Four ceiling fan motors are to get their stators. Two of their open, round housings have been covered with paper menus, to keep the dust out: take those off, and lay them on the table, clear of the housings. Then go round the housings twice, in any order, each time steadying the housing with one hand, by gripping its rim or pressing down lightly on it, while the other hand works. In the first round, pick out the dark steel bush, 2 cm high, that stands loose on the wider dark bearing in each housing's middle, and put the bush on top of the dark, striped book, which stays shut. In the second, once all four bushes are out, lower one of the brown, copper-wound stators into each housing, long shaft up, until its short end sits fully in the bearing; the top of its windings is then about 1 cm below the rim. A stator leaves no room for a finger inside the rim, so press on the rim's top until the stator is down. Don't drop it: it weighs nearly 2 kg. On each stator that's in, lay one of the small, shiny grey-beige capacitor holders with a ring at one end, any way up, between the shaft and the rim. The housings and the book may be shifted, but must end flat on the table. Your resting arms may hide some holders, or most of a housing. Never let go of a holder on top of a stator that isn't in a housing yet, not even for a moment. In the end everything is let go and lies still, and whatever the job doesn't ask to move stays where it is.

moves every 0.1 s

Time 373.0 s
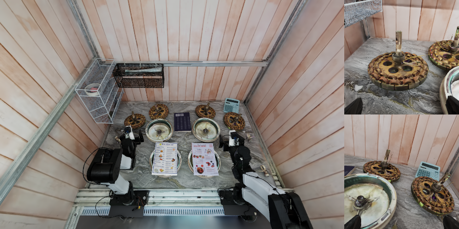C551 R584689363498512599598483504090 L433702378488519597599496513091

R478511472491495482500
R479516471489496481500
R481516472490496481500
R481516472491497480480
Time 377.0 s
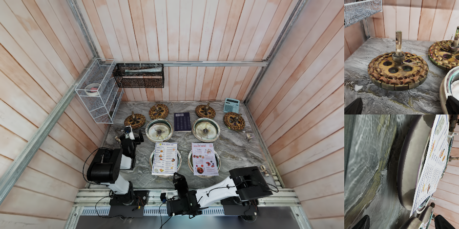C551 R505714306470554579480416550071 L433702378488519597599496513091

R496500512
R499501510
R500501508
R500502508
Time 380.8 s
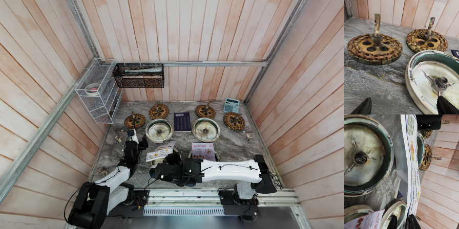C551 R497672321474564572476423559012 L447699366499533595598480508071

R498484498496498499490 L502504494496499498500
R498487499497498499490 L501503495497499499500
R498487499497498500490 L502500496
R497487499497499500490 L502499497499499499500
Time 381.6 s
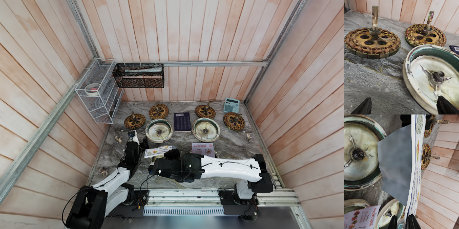C551 R497667322476566571473425561012 L448700364500536593597479508071

R497495497498499502490 L499498499
R497495498498499502490 L499498499
R496495498498499502490 L499498499
R496495498498499503490 L499498500
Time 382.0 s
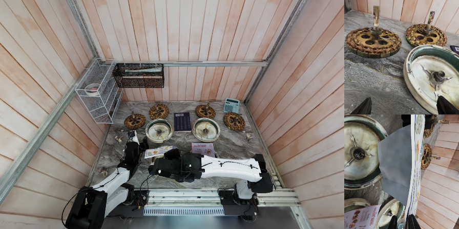C551 R497667322476567570473426561012 L448700363499536593597479509071

R496495498499499503490
R498497499
R498496499 L501498501
R498496500 L501498501
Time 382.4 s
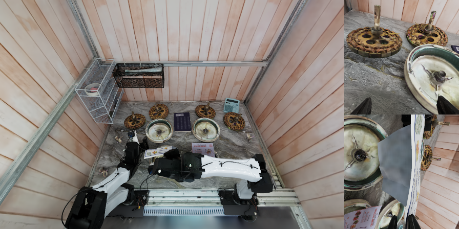C551 R496667321475567569473426562011 L448700363499536593597479510071

R499496500 L501498501
R499497500 L500497501
R500497500 L500498501
R500497500 L500498501
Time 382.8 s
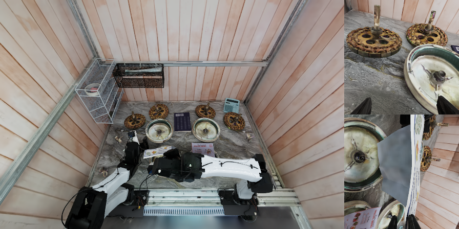C551 R496666321474567569474426562011 L448700363499536593597479510071

R501498500 L500498501
R501498500 L500498501
R501498500
R501498500
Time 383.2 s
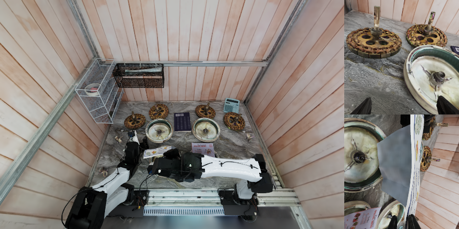C551 R495666321474567569474426562011 L448700363499536593597479509071

R501498500
R501498500
hold
hold
R512491504499503499490 L505499495498501497500
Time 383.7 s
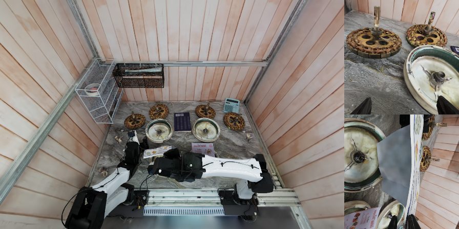C551 R496666321474567569474426562011 L448700363499536593597479509071

R524482508498506499490 L511498491497501495500
R526481509498507499490 L511499490496501495500
R536484510498509499490 L512503488495501496500
R542492509499511498490 L509508487493500496500
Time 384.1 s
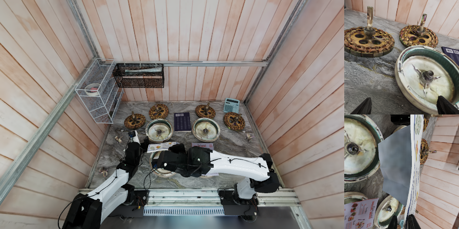C551 R503658324476567570479426564011 L452697361503536593596474507071

R543497509499511497490 L509508487493500496500
R546500511499513497490 L508506487493499496500
R549504512500514495490 L508506487493499496500
R550506513500514495490 L508506486493499497500
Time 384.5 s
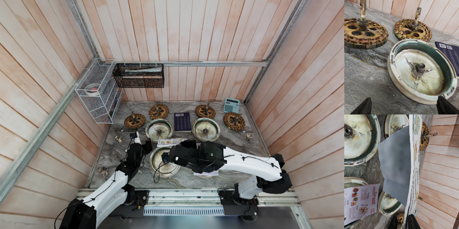C551 R516655327483568572488426567011 L456697357507540592595469506071

R551507512500514495490 L508506487493499497500
R551506513500514495490 L507507487493499497500
R551505513501515495490 L507506487493499497500
R537507509501511495490 L503507490494499498500
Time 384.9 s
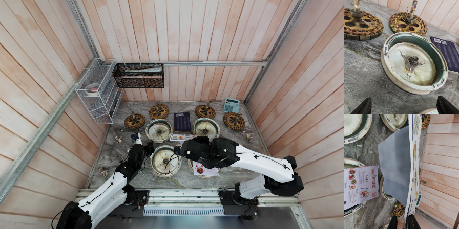C551 R529654331491568573495427568011 L459697354510543590594466506071

R537508508501511495490 L504506490494499498500
R540509509500511495490 L505506489494499498500
R547508512500513495490 L508504488495500497500
R537506509501510495490 L505503490496499498500
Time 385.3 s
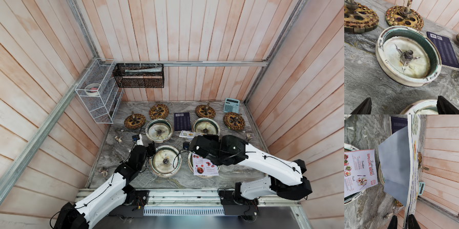C551 R542654334500568573504427568011 L463696351514546588592462505071

R536506508500510495490 L503504491495498498500
R538509509500511494490 L504504490495498498500
R546510512499513494490 L506504489495499497500
R536509508499509495490 L504504491496499498500
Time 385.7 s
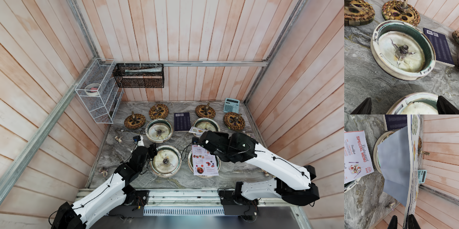C551 R554654337509567573512426566011 L465696348516548586591459506071

R535508507499508495490 L503504491495498498500
R535510508499508494490 L505504490495498498500
R541512511498510494490 L507503488495499498500
R530510508498507495490 L503504491496499499500
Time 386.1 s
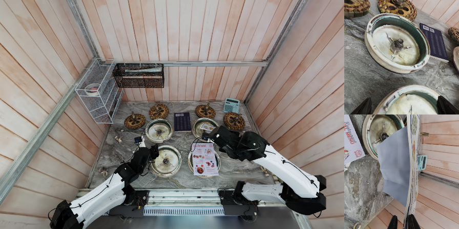C551 R567654340519566573519425563011 L469696346520550584589455506071

R528510508498506496490 L502504491496498499500
R529511510497506497490 L503503490495498498500
R537513512497508497490 L507502488495499498500
R525511509497505498490 L503503491496498499500
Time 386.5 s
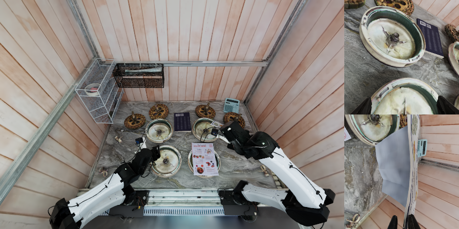C551 R580654342528566570526425560011 L472695343523552583588452506071

R523511510497503498490 L502504491496498499500
R524512512496504498490 L502505491495498499500
R535514515496507498490 L505503489495499498500
R523511512497503498490 L503503492496499499500
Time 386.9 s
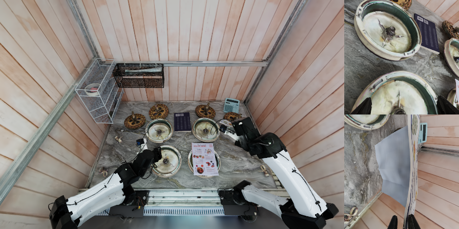C551 R592655344536566566532425558011 L474695340525554581586449507071

R521511513497502499490 L503504491496498499500
R523511515497503500490 L503505490496498499500
R534513516497507500490 L506504489495499499500
R523512514497503500490 L502504492496498500500
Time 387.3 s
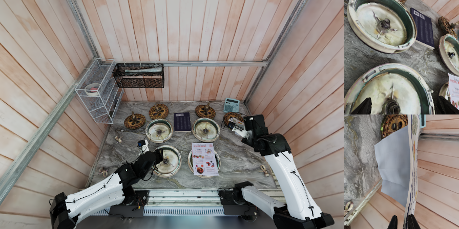C551 R603656346542566562537425555011 L478694337529555579584446507071

R521513515497502500490 L502504492496498500500
R524513517498503500490 L503505491496498499500
R533515518497506501490 L505506489495499499500
R536517519497507501490 L506505488495499499500
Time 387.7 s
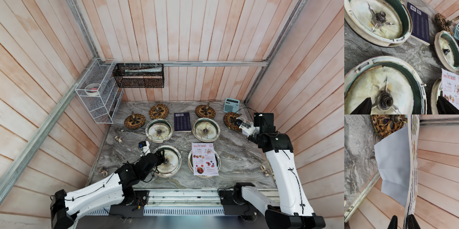C551 R614657348548566558541425551011 L481693334532556576581442508071

R536518520498506501490 L507505488495499498500
R530517519498505501490 L506505489495498499500
R528520516499505501490 L506505488495498498500
R527524515499506501490 L508505486494498498500
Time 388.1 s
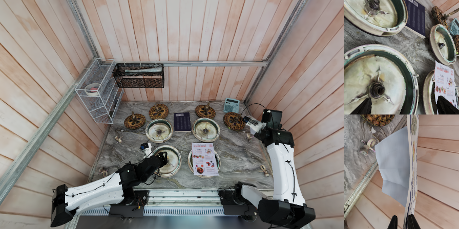C551 R625660351554566553546425547011 L485693330537557573578438509071

R511533505499504502490 L509505485494499497500
R494539497 L509505485494499497500
R486532496 L504505490496498499500
R481526490 L504505490496498499500
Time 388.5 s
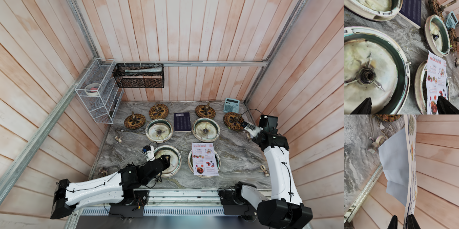C551 R625669349553568551548427548011 L489693325542559569574434510071

R480524487501502501490 L505505490496498499500
R480527485 L504505490496498499500
R480530481496503504490 L505505490496498499500
R480533478494504505490 L505504490496498499500
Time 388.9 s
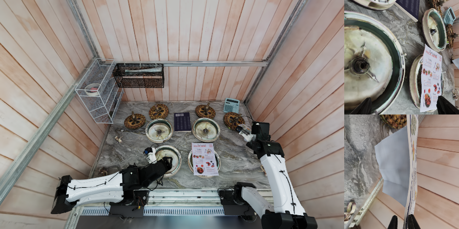C551 R618673346552567553547426548011 L492693322545559567572431512071

R480534477492504505490 L505504491497499500500
R478538475491504507490 L505504490497499499500
R479540473490505507490 L505505490497499499500
R481540474489505507490 L505504490497499499500
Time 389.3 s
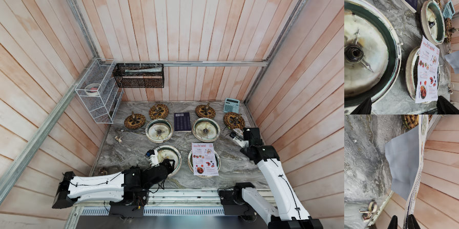C551 R609682340546573550551432552011 L496693317549560563569429514071

R482542474489505507490 L506503491497498499500
R483544474489505507490 L507503491497498498500
R484544475489505507490 L507503491497498498500
R484545476490505506490 L507504491497499498500
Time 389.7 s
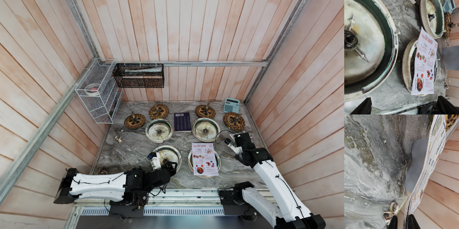C551 R603692334542579544555439556011 L499693314552561560567428516071

R483546478491505506490 L508502491497499497500
R484545479492504505490 L508502492498499497500
R486543480493504505490 L509503491497499497500
R487539483495504504490 L509504492498499497500
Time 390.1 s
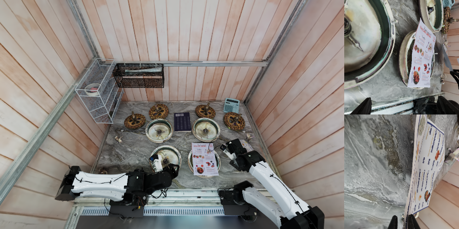C551 R598704328539584538559445560011 L503693310555561556564425519071

R488536485496504504490 L508504493498499497500
R490530488497504503490 L507503495499499498500
R493526489497504502490 L505504496499499498500
R494522490498503501490 L504506497
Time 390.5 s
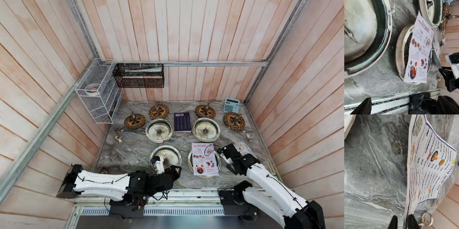C551 R594711326537585538561447559011 L505693308558561555561423520071

R495520490498503500490 L503506497499499499500
R497519490497503499490 L502508498
R499517490497503498490 L501509498
R501517490497503497490 L501510497500499501500
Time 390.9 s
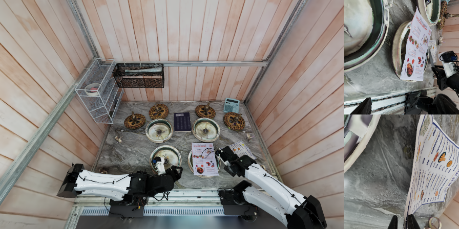C551 R591715325535585538562448559011 L507693307560559553558422521071

R502516490498503497490 L500510497
R503515490498503497490 L499510498500499501500
R505512492498503496490 L498511500
R506510493497503496490 L496512501501499503500
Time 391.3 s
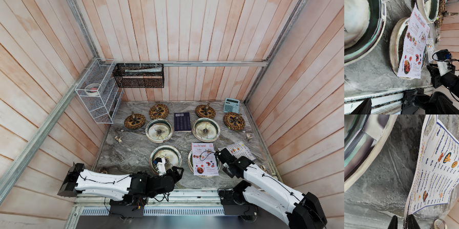C551 R590717324535585539563448558011 L509692306562558553556420522071

R507508493497502496490 L495513501501499504500
R507508493497502496490 L494513501501499504500
R507508493497501496490 L494514501501499505500
R507508492497501496490 L494514501501499505500
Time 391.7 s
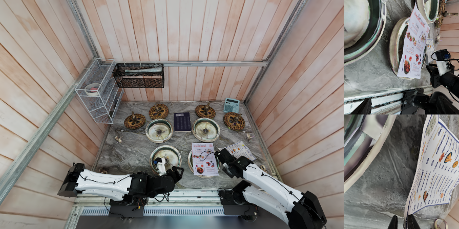C551 R590717324535585538563448558010 L509693306562558553556420522071

R506506493497501497490 L495512501501499504500
R504503496498501498490 L496507501501500503500
R502501497 L498503501
R502501498
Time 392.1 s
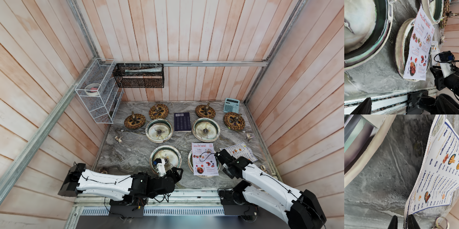C551 R591719323537585537562448558010 L508695306560560553558422522071

hold
hold
hold
R500500499499500499520 L504506497499501499500
R500500499499500499521 L508511494498502496500
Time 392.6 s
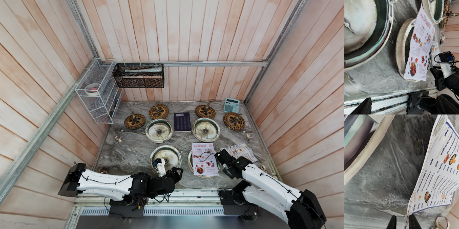C551 R592719323538585536562448558021 L508697306560560553559422522071

R495490495500500500517 L513516492496502494500
R490479492 L516515491495503491500
R487465490 L519512492494503489500
R488456490 L520511492493504488500
